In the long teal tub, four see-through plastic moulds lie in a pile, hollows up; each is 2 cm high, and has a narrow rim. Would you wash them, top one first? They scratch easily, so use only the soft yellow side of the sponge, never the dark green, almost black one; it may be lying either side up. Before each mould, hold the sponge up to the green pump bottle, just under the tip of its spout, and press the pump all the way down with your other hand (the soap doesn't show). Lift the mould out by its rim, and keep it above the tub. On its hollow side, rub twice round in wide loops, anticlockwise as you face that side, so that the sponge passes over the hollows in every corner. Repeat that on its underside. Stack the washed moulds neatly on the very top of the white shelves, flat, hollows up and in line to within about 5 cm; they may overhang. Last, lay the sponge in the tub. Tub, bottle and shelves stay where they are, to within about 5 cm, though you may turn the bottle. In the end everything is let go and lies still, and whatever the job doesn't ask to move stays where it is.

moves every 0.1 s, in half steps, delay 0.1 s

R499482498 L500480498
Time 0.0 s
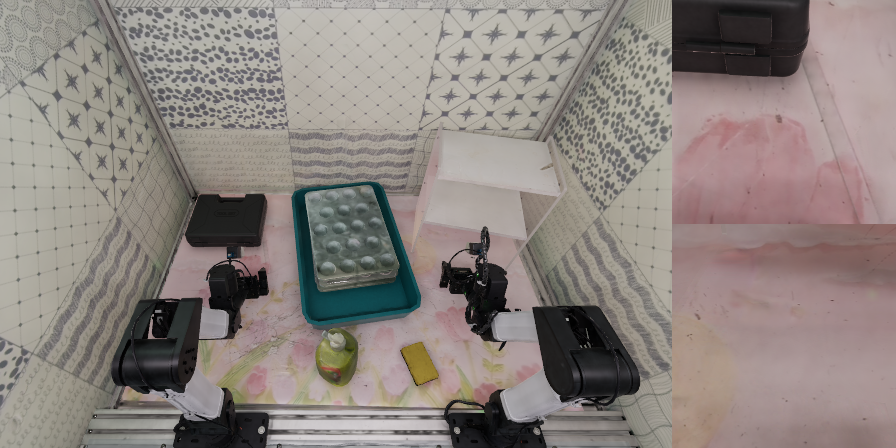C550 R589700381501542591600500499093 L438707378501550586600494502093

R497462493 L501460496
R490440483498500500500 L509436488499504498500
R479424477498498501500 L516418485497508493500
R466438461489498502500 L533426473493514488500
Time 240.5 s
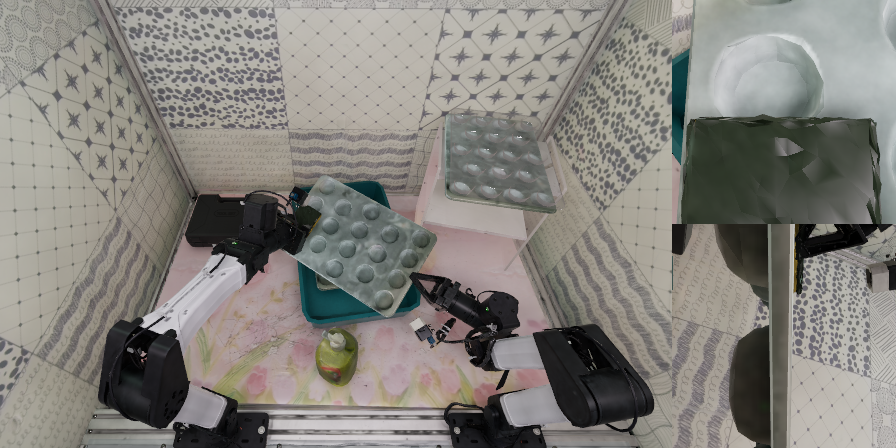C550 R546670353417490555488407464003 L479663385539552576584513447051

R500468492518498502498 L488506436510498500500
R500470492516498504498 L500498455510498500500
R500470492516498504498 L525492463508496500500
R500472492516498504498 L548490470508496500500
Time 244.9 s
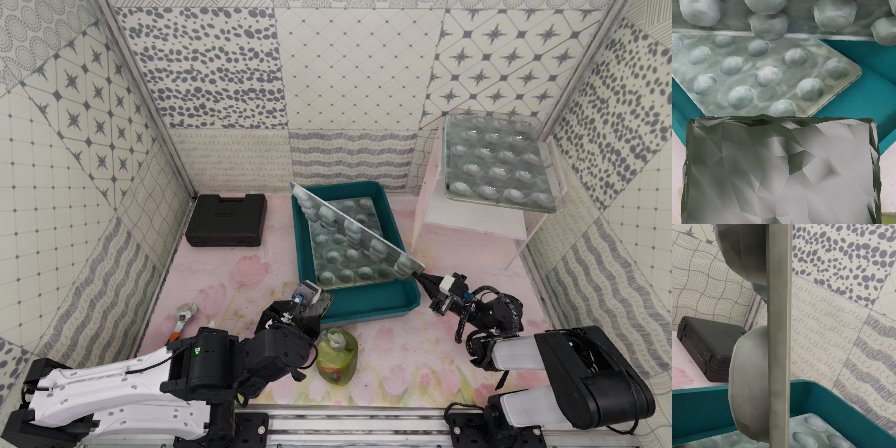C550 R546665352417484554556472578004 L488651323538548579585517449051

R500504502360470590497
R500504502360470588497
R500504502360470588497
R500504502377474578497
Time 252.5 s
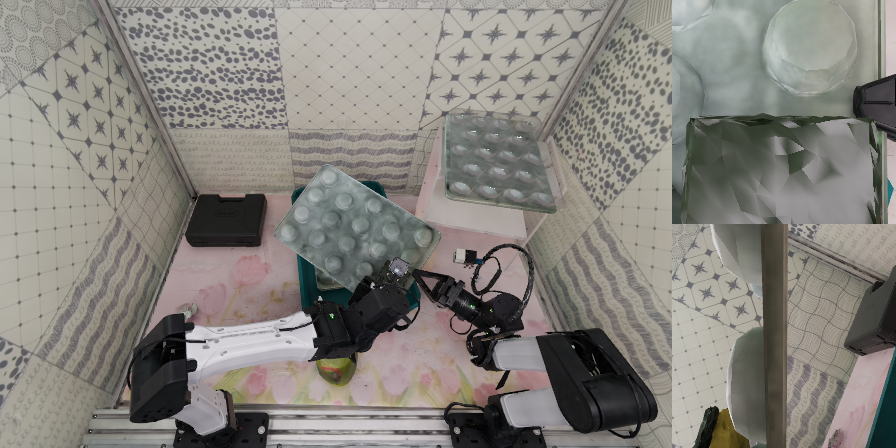C550 R547665353417484554510590541003 L532662344540548578584514448051

L537498562496500509500
L538498566496500509500
L537502562497502512500
L537504560495502511500
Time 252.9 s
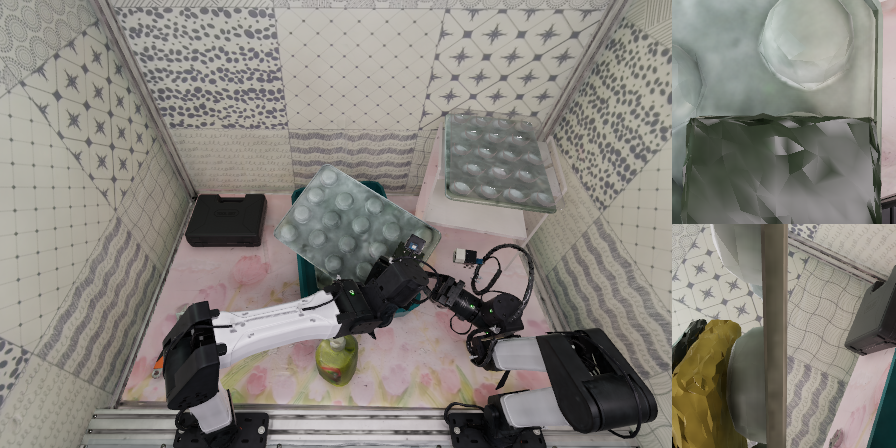C550 R547665353417484554510591541003 L540657354539547579586513450051

L539506561495504513500
L531512551495504511500
L527514550495502511500
L529516550495502513500
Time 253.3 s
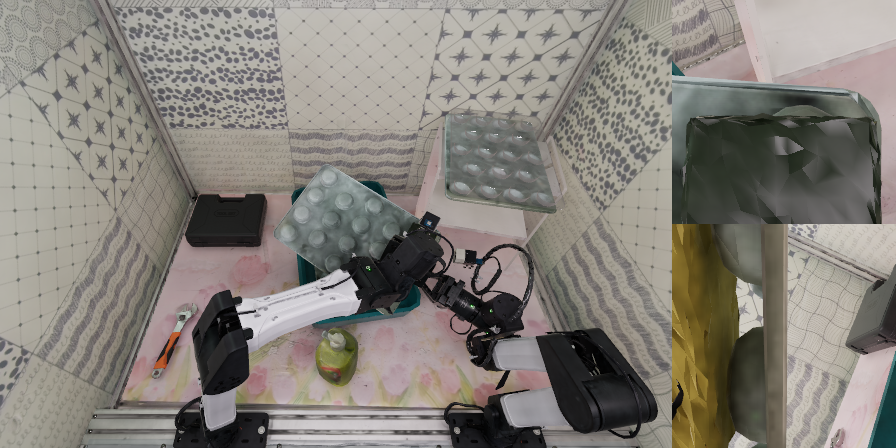C550 R547665353417484554509591541004 L547652363539547579586513450051

L517512559495502511500
L495516563495502513500
L458522558495502513500
L437524559495502513500
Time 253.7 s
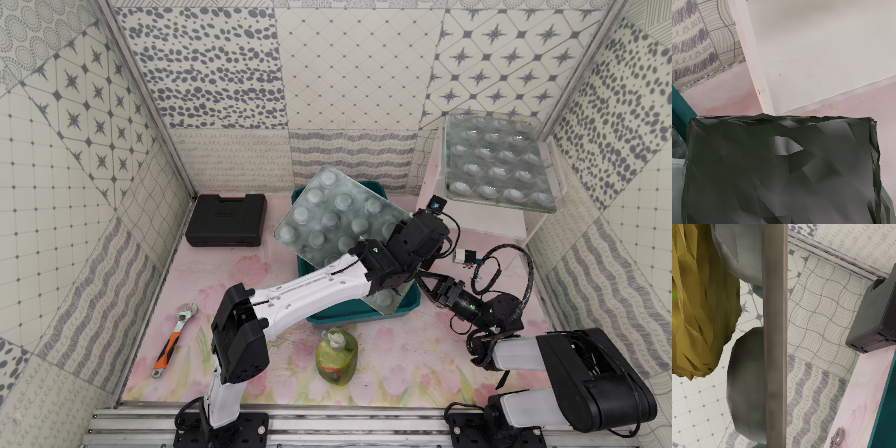C550 R546665353417485554509591541004 L550648371539547579585513450051

L421526555495502513500
R500496500 L433524540495502511500
R500492500506500501498 L427520538497500512500
R502490500506502501497 L427520538497502512500
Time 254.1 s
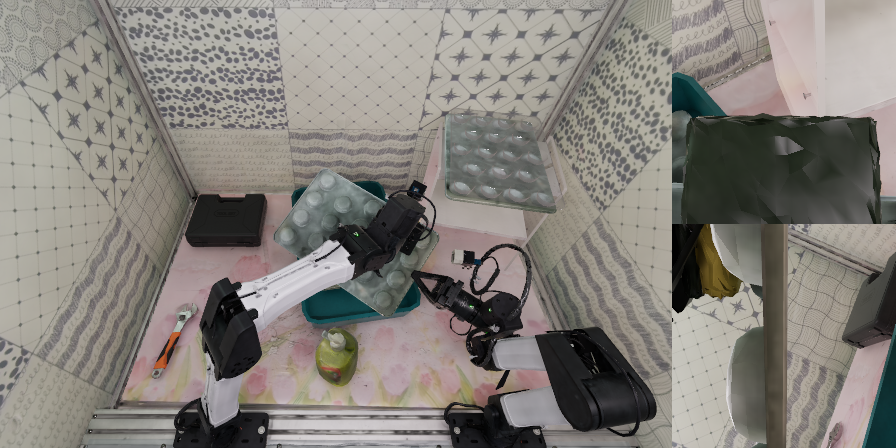C550 R546666353417486554510592538004 L541648379539549578585513449051

R502490500508502502497 L418518542498502510500
R502486499508502502497 L430512535498502508500
R500486498508502502498 L429512539498500508500
R500486498510500502498 L434510538498504508500
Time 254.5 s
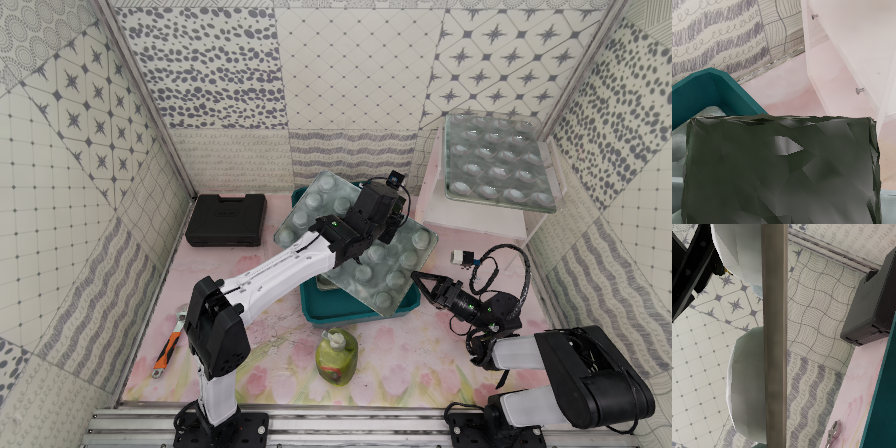C550 R546667353416487553510592538003 L530647386538550578585514450051

R500486498508500502498 L424508542498504508500
R502484499510502502498 L432510535498502508500
R503482497510500502498 L434506534499504506500
R503482497510500502498 L437506532499506506500
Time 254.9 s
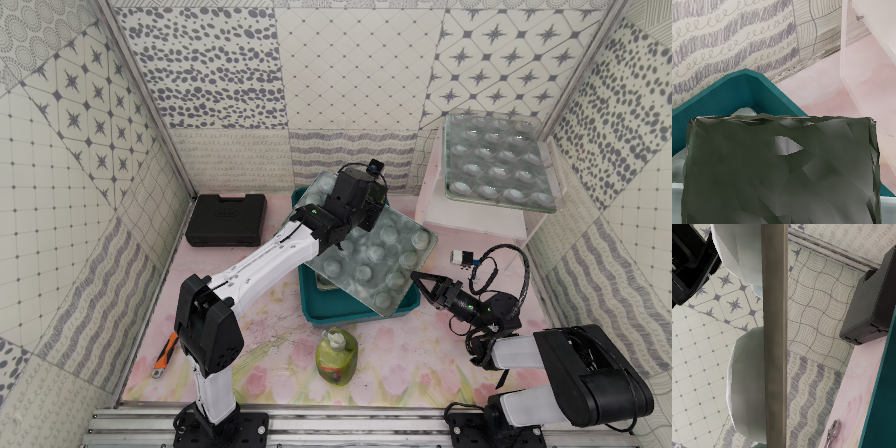C550 R546667353416487553510592537003 L520646393537550578586514451051

R501482496510500502497 L427504540499506506500
R501482496510500502498 L439506533499502506500
R503482497510500500498 L438504535499502506500
R503480497512502501498 L438500537499504506500
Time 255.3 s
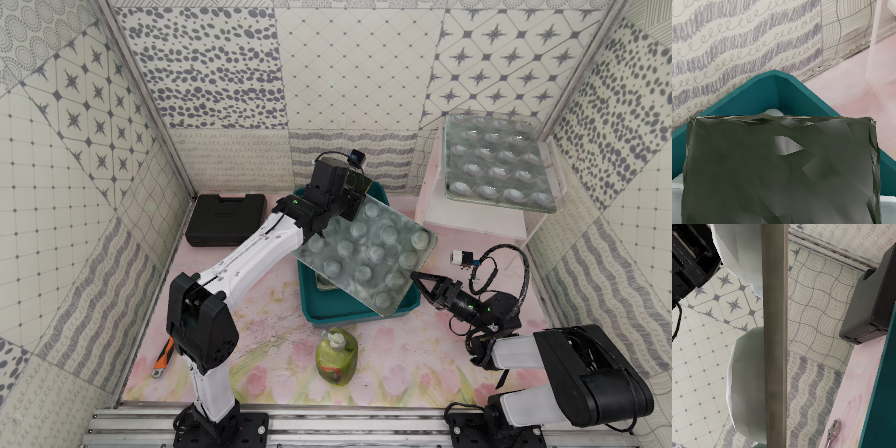C550 R546667353416487553510593537003 L511645400537550578586514450051

R501480496512500501498 L425494546499504506500
R501482496510500500498 L442500538499504506500
R501484496508500500498 L445516516497506505500
R500490498506500501498 L446536495495508505500
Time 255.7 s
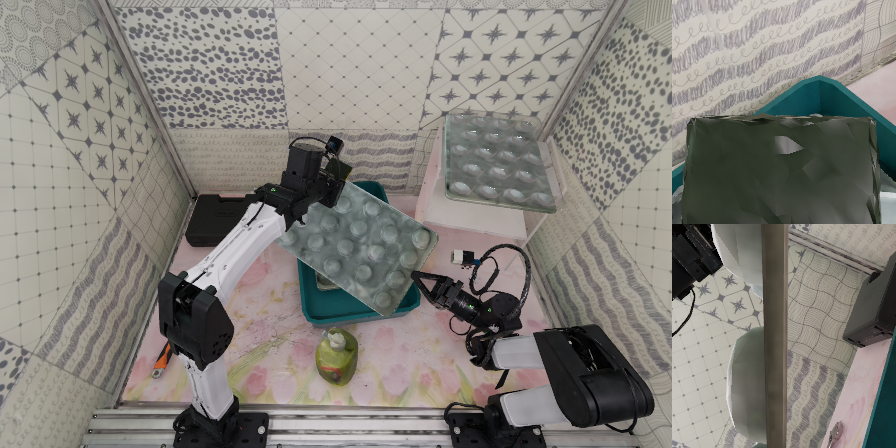C550 R546666353416486553509592539003 L498641406535548580587515453051

R500492498 L457540490493508504500
R502490500506502501498 L448542467495504505500
R502484499510502502498 L450542449497504503500
R502484499510502502498 L448548432497504503500
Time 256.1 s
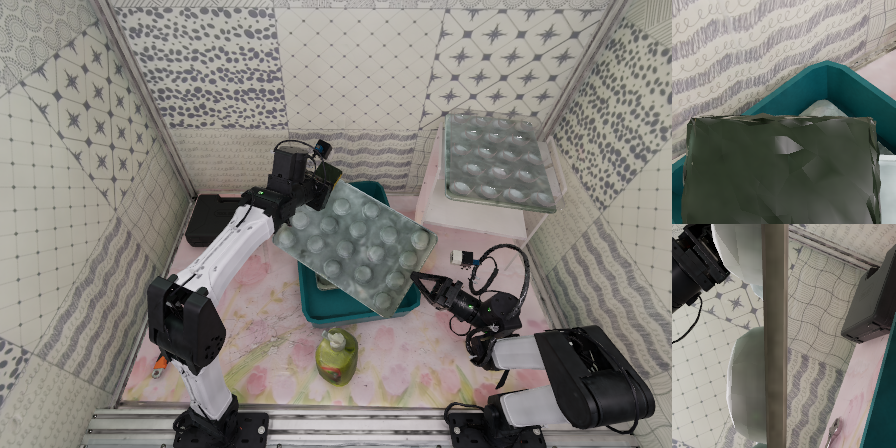C550 R546667352416487553509592537003 L492645404537550578586515450051

R502482499510502502498 L446544432
R502482499510502502498 L450542435
R502484499510502502498 L452542435
R502484499510502502498 L452544435
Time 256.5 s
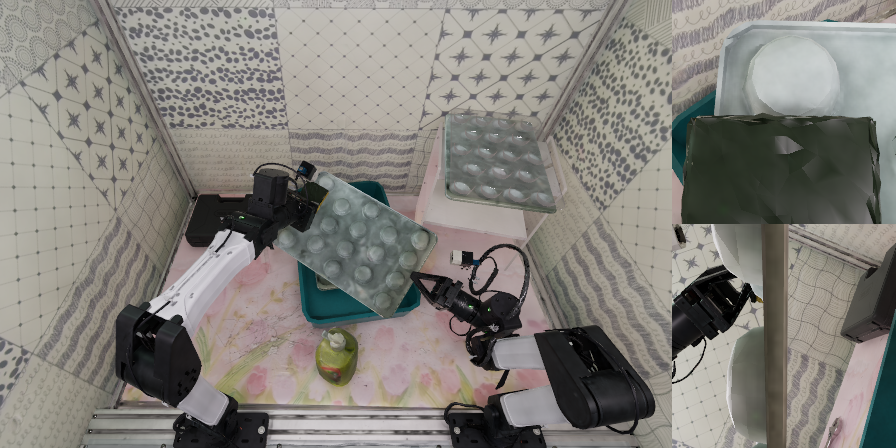C550 R546667352416487553509592537003 L483650393537551578586515450051

R502484499510502502498 L450544433
R502484499510502502498 L450546433
R502484499510502502498 L474546428
R500486498508500502498 L497544427
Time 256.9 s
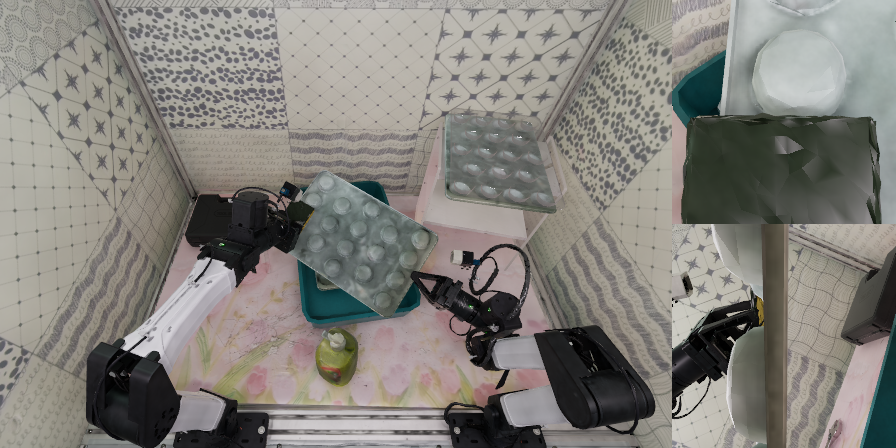C550 R546667353416487553510592538003 L475655382536550578586515451051

R501486496508500502498 L509536443
R501488496508500500498 L525530456
R499488496508500500498 L534526469
R499490496506498499498 L537526474
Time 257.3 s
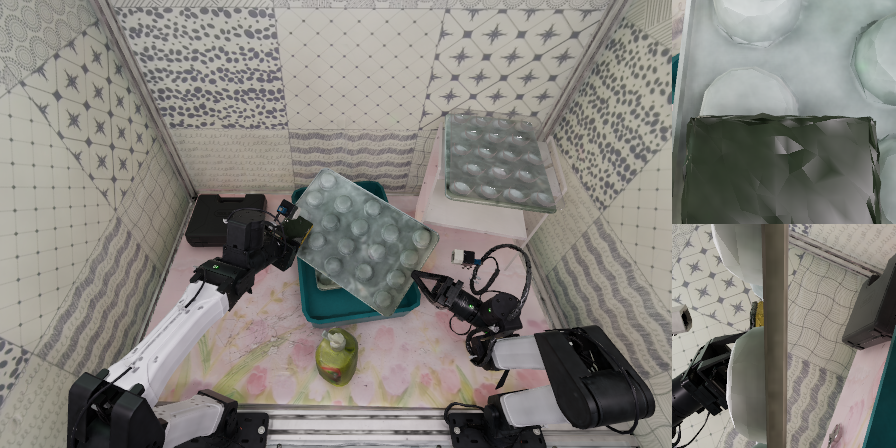C550 R546666353417486554510592539003 L476658373538550578585516449051

R499490496506498501498 L528524476
R497492493506498501498 L519524480
R497490493506496501498 L514522483
R499490496506498501498 L514522485
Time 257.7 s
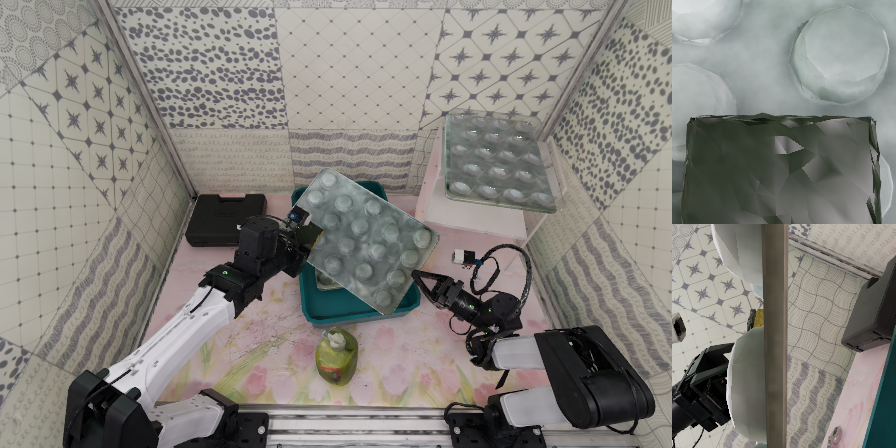C550 R547666353417486554510592539003 L482659370538550578584516448051

R499490496506498501498 L514522485
R497490495506498501498 L514522485
R499490496506498501498 L514522485
R499490496506498501498 L509520488
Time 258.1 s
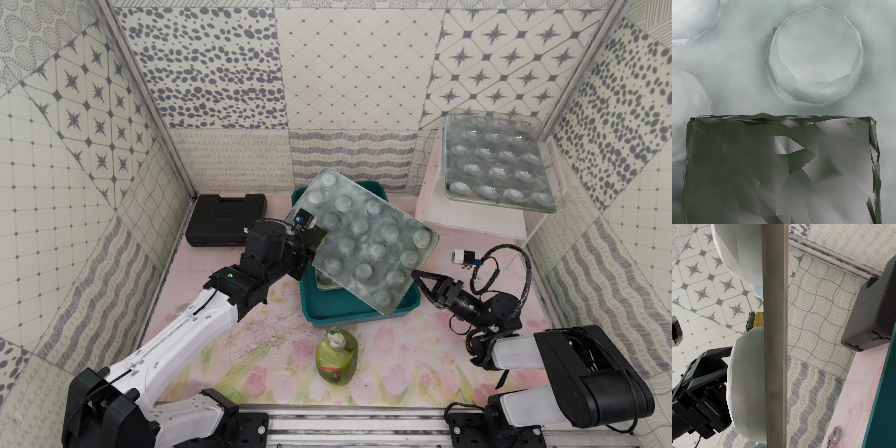C550 R546666353417486554510592539003 L484659369538550578584516449051

R499488496506498501498 L504518491
R499488496506498501498 L500518492
R499488496506500499498 L500516492
R499488496506500499498 L500516492
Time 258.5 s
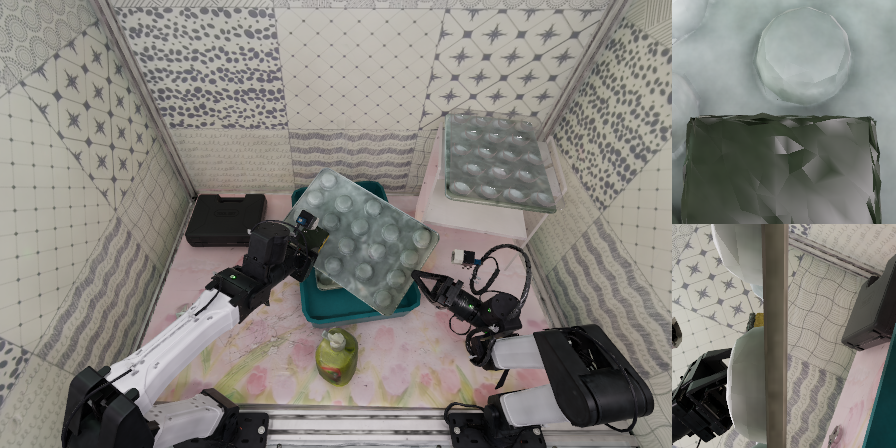C550 R546666353417486554510592538003 L485659368538550578584516449051

R501490496506500499498 L499516494
R501490496506500499498 L499516494
R500490498506500499498 L501514496
R500490498506500501498 L501512496
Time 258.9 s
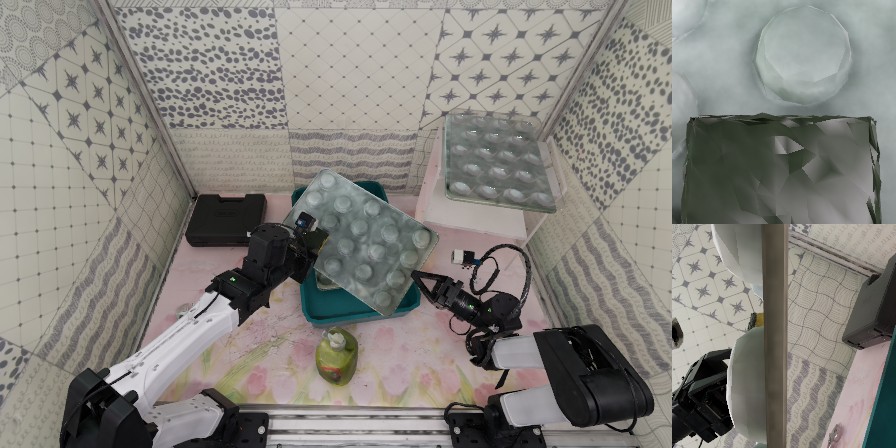C550 R546666353417486554510592539003 L485660368537549578585516450051

R500490498 L501512496
R500490498 L501512496
R500490498 L501510496
R500490498 L501508496
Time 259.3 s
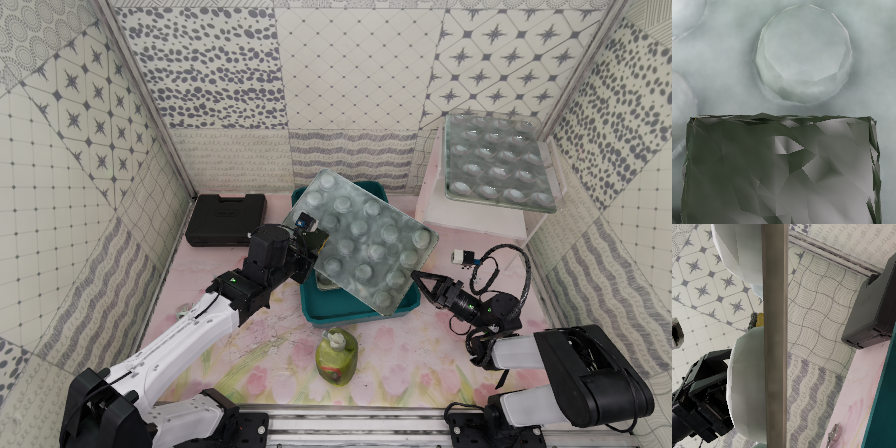C550 R546666353417486554510592539003 L485660368537549579585516450051

R500488498 L500508498
R500488498506500501498 L499508498
R500488498506500501498 L499508498
R500488498506500501498 L499508498
R500488498506500501498 L499506498
R500488498506500501498 L499506498
R500488498506500501498 L500506498
R500486498508500502498 L500504500
R500486498508500502498
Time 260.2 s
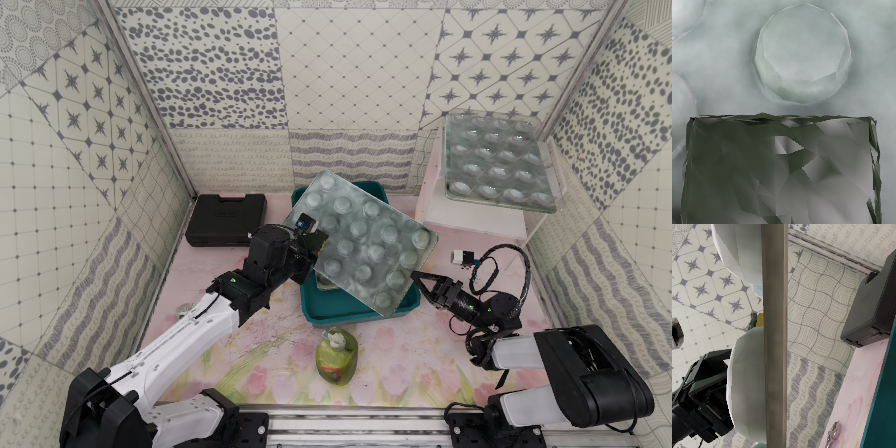C550 R546667353417487553510592538003 L485661368537550578585516450051

R500486498508500502498
R500486498508500502498
R500486498508500502498
R501486496508500502498
R500486498508500502498 L526504486
R502486499508500502498 L552508471500502502500
R501484496508500502498 L575510460
R501484496510500500498 L552510473
R501484496510500500498 L540510477500492500500
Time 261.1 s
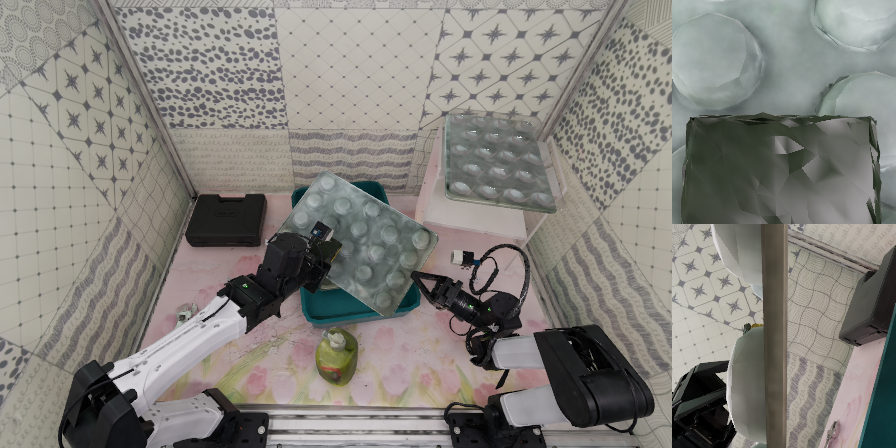C550 R546667353417487554510592537003 L494662362540551576582517445051

R499482496512500501498 L545508474502490499500
R501482496512500501498 L563508461502492499500
R501480496512500501498 L548508472502492499500
R501480496512500501498 L543508473500490498500
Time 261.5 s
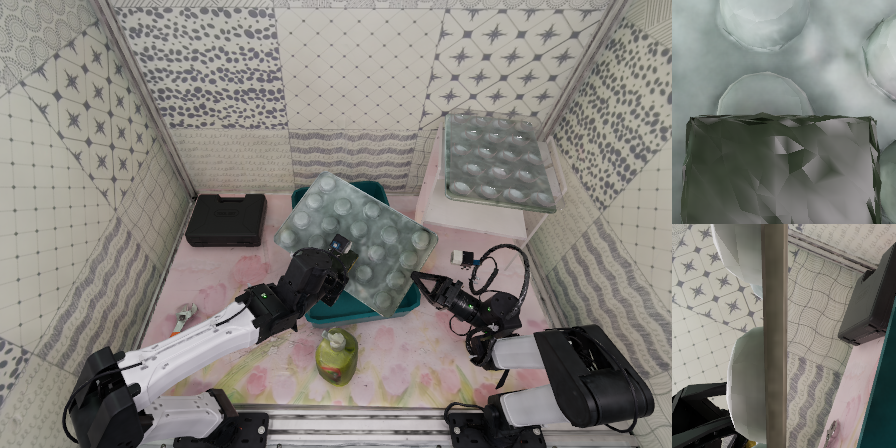C550 R546668353417488554510593537003 L503664356540552576582517445051

R501480496512500501498 L548506470502490499500
R501480496512500503498 L565506458501492496500
R501478496512500503498 L551504469501494496500
R499478496512500503498 L548504470501492496500
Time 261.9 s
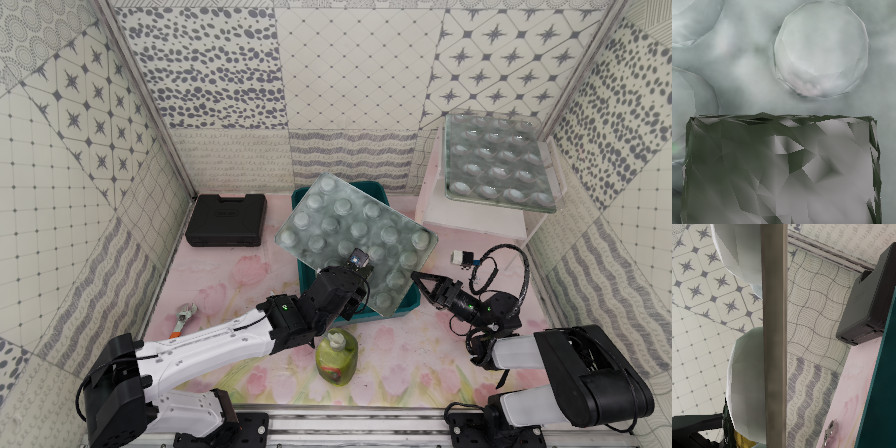C550 R546668353417488554510593536003 L512666349539551576582518446051

R499478496512500503498 L551506469501492496500
R499478496512500503498 L570506457
R499478494512500503498 L551506469
R499478494512500503498 L552498490
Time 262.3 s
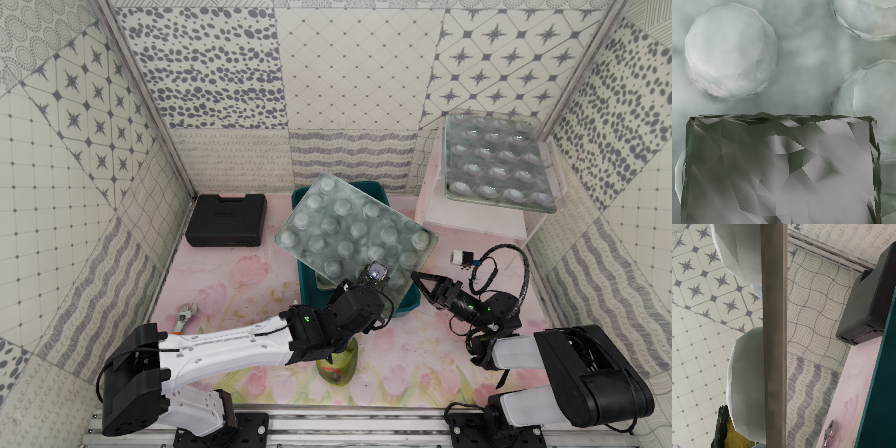C550 R546668353417488554510593536003 L521667343538550577583518447051

R499478494512500503498 L555492509
R499478494512500503498 L566476534
R498478491512498503498 L566470551
R496480489512496501498 L556468560
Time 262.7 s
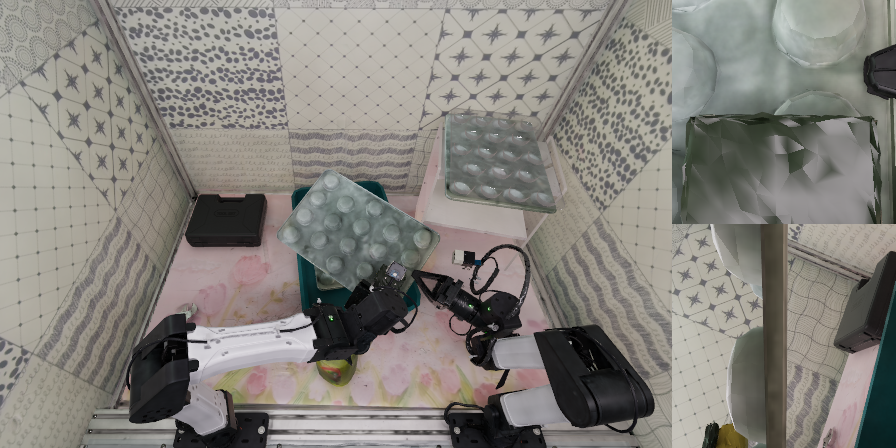C550 R547668354418488556511593536003 L530666344537551578584518448051

R495480488512494501498 L549464569
R495482488512494501498 L548460577
R495482486512494501498 L544464574
R495482486513494499498 L544464576
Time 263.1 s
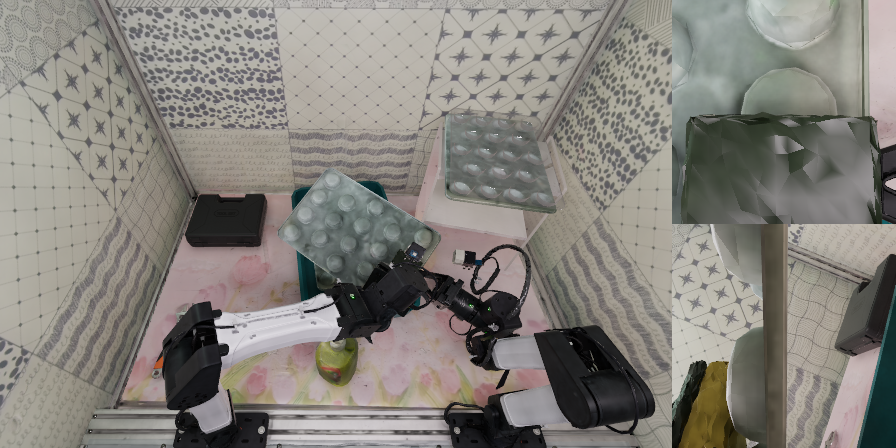C550 R547667354419487557510593536003 L539662352538552576583517447051

R495482488515494499498 L545464578
R495482488515496499498 L535468568
R496482491515498499498 L533472567
R501482496515500499498 L532474565
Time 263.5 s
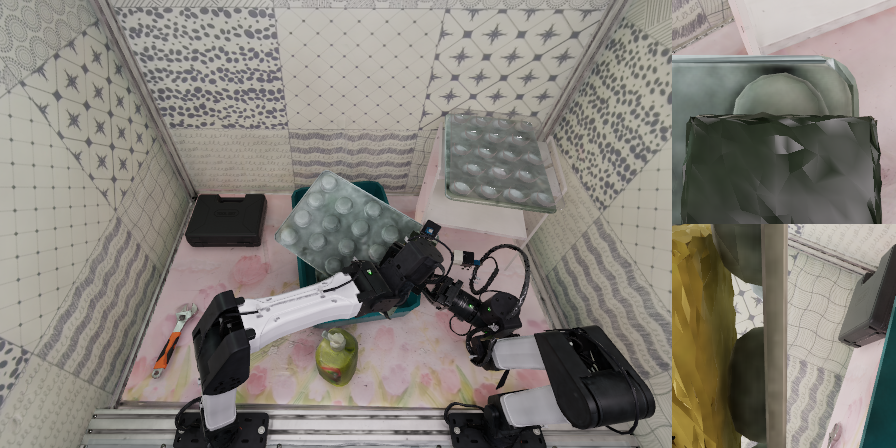C550 R546667353417488554509593535003 L547657361539552576583516446051

R503482497515502499498 L519470576
R502482499515502499498 L500472580
R504482499514504501497 L461478577
R504482501514504501497 L435478577504496501500
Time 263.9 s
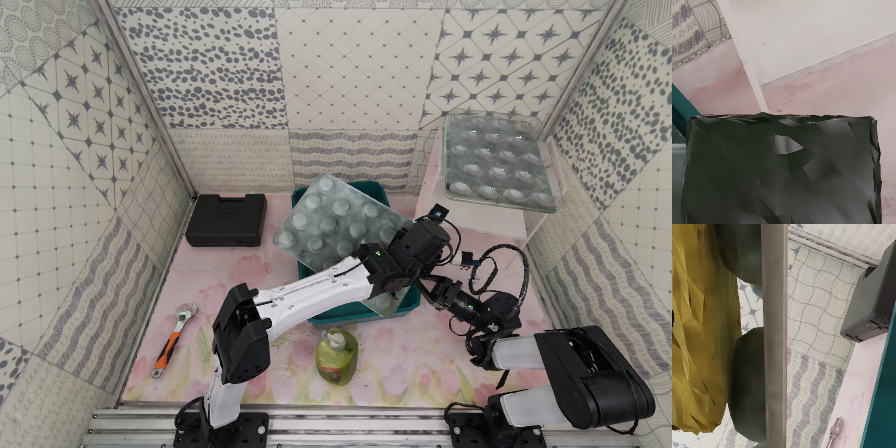C550 R546668353416488553509593535004 L550654369540552575582515445051

R506480501514504501497 L417482575504494501500
R506476499516504502497 L424480562508492502500
R508470500520506503497 L418474561508492502500
R508470502520506503498 L420474559508494502500
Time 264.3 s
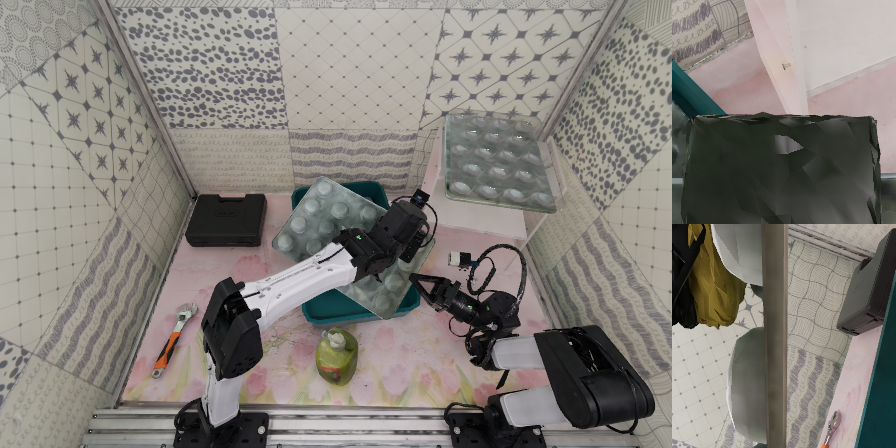C550 R545669352416490553509594533003 L542653377541554574582514445051

R508470502518506502498 L411472565508494502500
R508470500518506502498 L421472557508492502500
R508470500518504502498 L421472557510492502500
R506470499518504504498 L421472555510494502500
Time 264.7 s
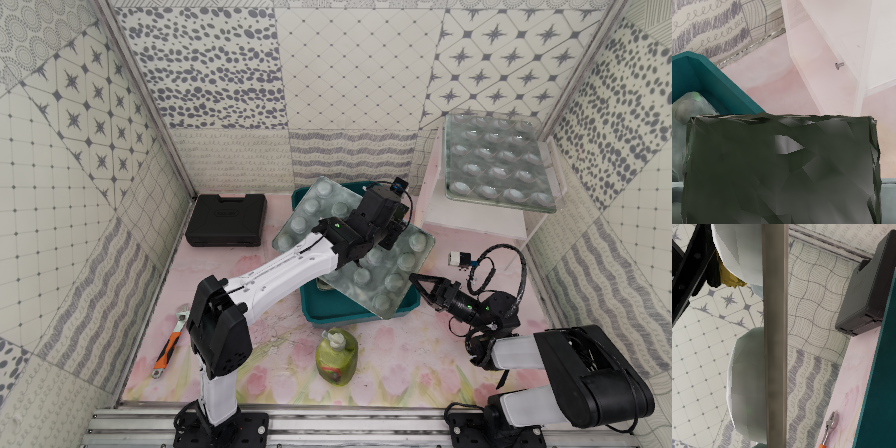C550 R545669352416490553510593534003 L532652384540554574582514445051

R505470497518502504498 L412470561510494500500
R503468497518502504498 L421468555510494500500
R503468495518502504498 L421468557510494500500
R501468494518502504498 L425466556510496502500
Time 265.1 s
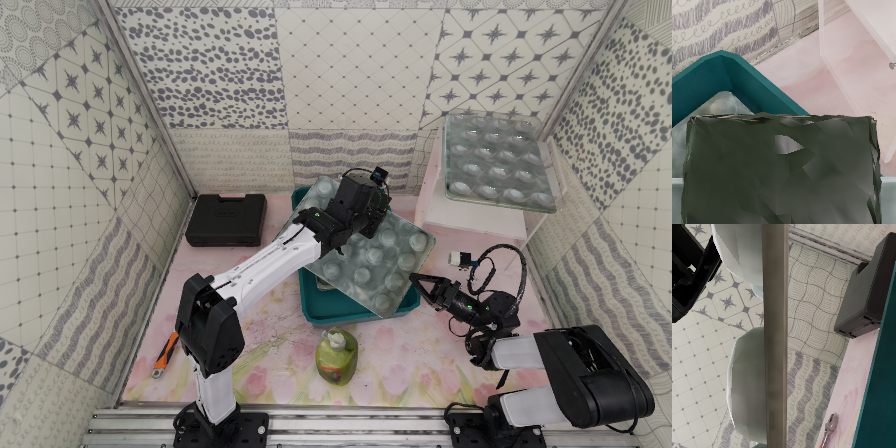C550 R546669353416490553510594534003 L522651391540554574583514446051

R501468494518500502498 L415462562510496500500
R502468492518500502498 L428462553510494500500
R500466492520498503498 L426456554510494500500
R500466492520498503498 L426456554510496502500
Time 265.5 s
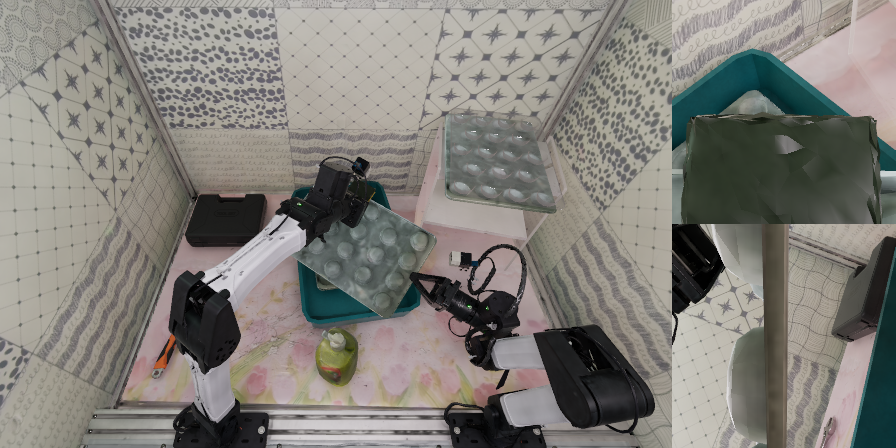C550 R546669353417490555511594533003 L513650398540555574583513446051

R500468492520498503498 L419450565510496500500
R500470492518498502498 L435458557510496500500
R500474492516500502498 L434474534510498500500
R499476494514500503498 L432488511510500500500
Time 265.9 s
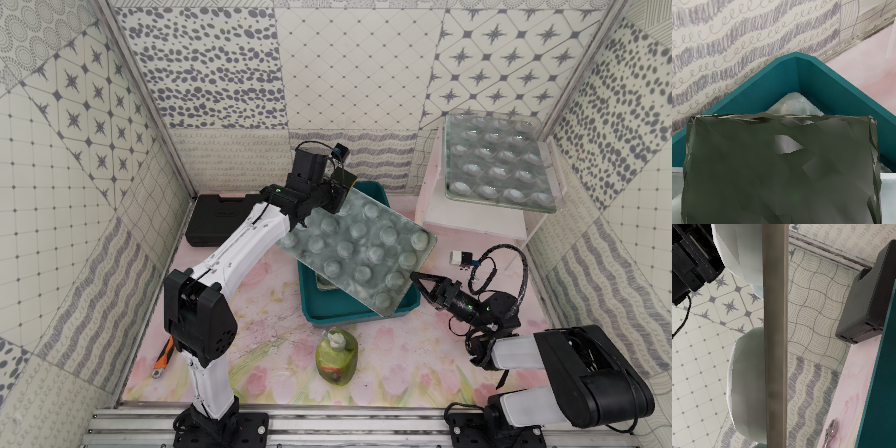C550 R546668353417489554510593535003 L501647405538554575584514447051

R501476494514500503498 L441488507510500500500
R501472494516500504498 L436486485510496500500
R503466497519502505498 L440486467513496499500
R503466497519502505498 L436494450513496499500
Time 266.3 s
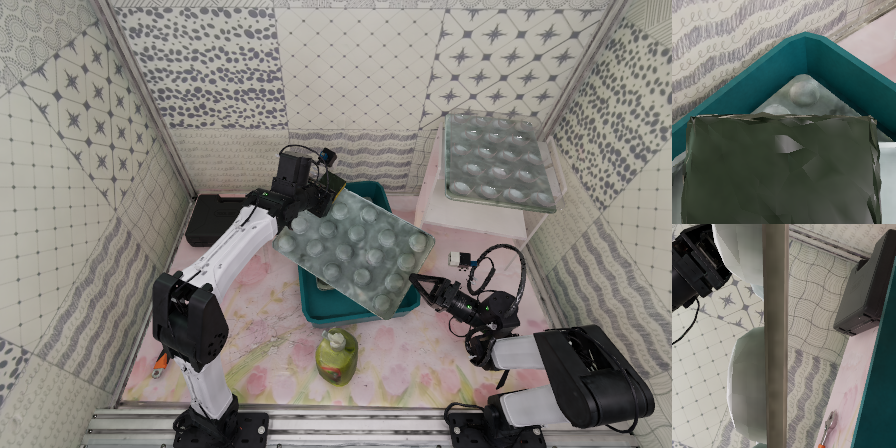C550 R545669352416490553510594533003 L494651403539556573583513446051

R505464497519504505498 L435496446513496499500
R504464499519504505498 L438496448515496499500
R504464499519504505498 L442496449515496499500
R505464497519504505498 L440498449515498499500
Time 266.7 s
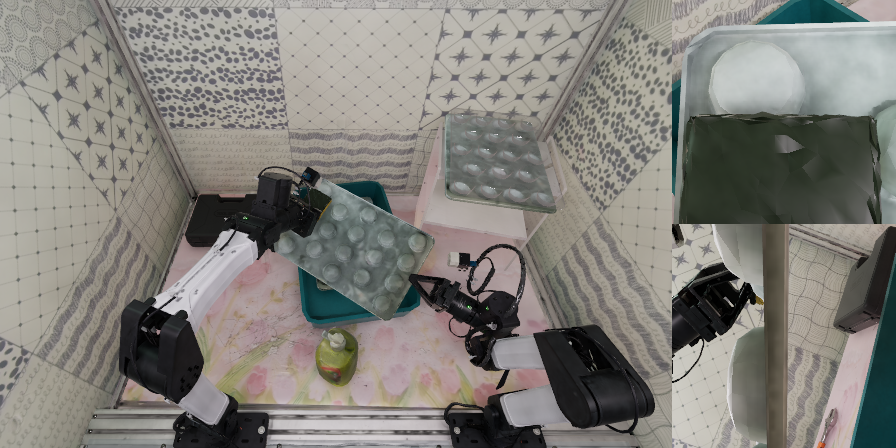C550 R545670352415490553510594533003 L485655392539556573583513446051

R505466497519502505498 L440498449515498499500
R503466495519502505498 L442498449512498501500
R501466494520500503498 L466498443512498501500
R501466494520500503498 L488500438512498501500
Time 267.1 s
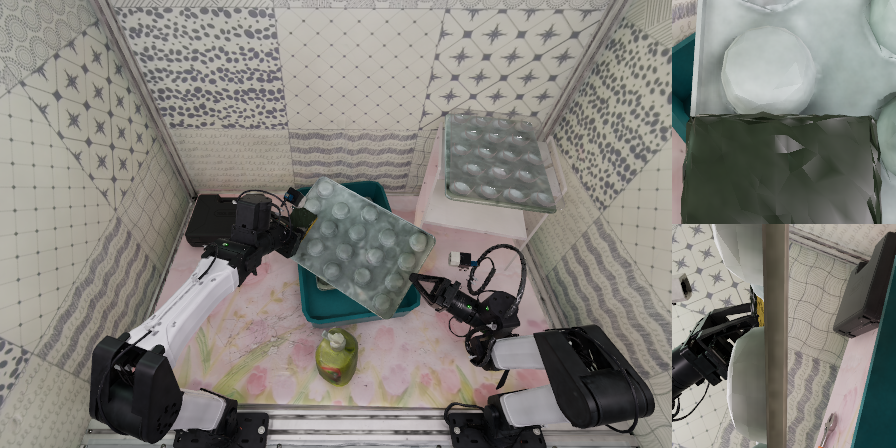C550 R546669353416490554510594534003 L476660381539555574584513447051

R501468494518500502498 L498496456512498501500
R501470494518500502498 L525490465512496501500
R501470494518500502498 L548486472511496498500
R499472494516500502498 L566490466511496498500
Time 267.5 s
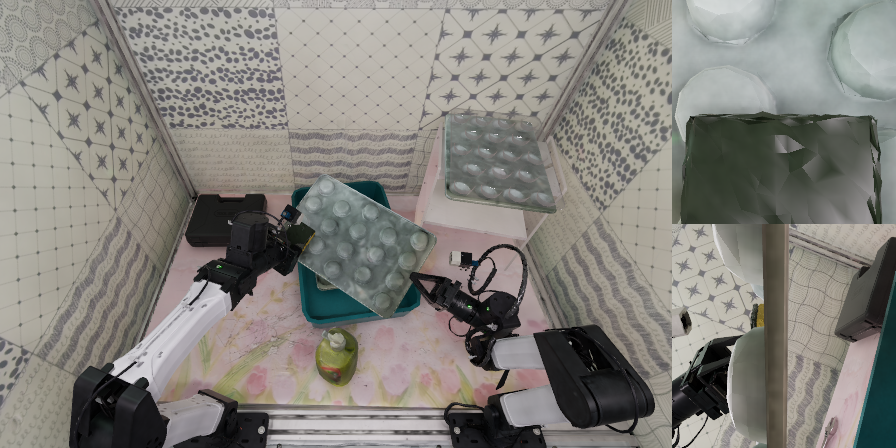C550 R546669353417489554510593535003 L478662372539554574583515446051

R496474489516496502498 L544488478509492498500
R496474489514496501498 L540486479509488498500
R496474489514496503498 L545486476509488496500
R496476489514496503498 L562490465509490496500
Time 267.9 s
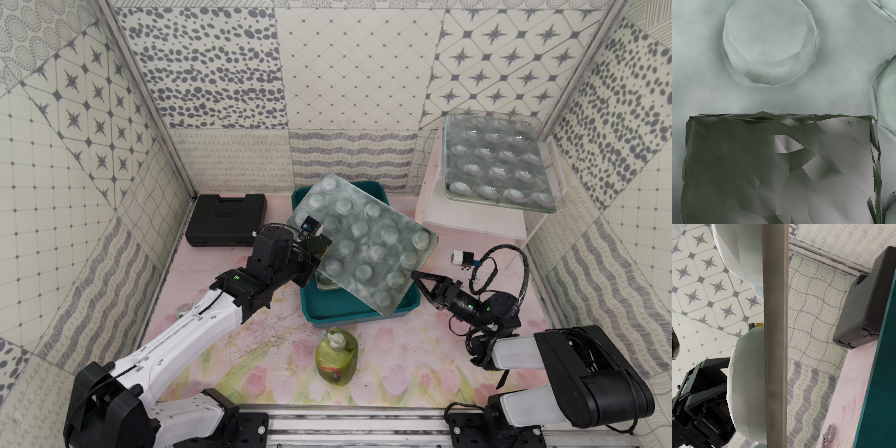C550 R547668354418489556511593535003 L488664366539554574582516445051

R496476489514496503498 L543492475507490496500
R496476489514496503498 L517470471505488495500
R496478491514496503498 L498446465505488495500
R498480491512496503498 L495428450507490496500
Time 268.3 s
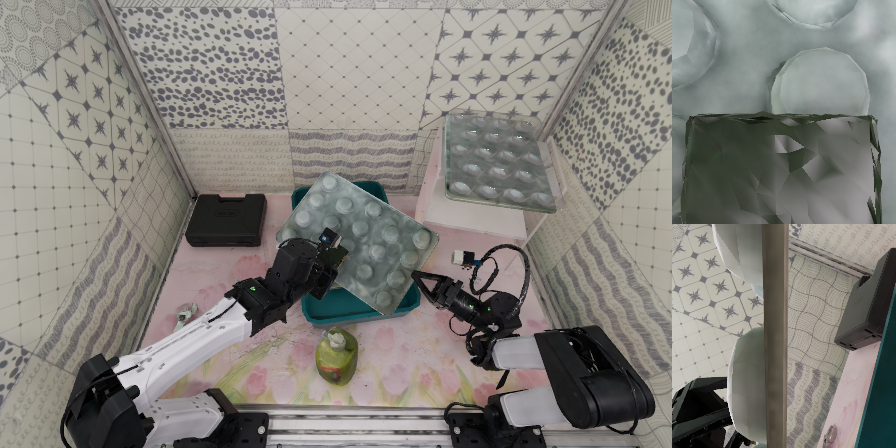C550 R547668353417488555511593536003 L496664359540554574581517444051

R499480494512498503498 L490418436508492494500
R500486498510500500498 L481416434510490492500
R501492502506502499498 L472414434512486491500
R501496502 L475420459513484489500
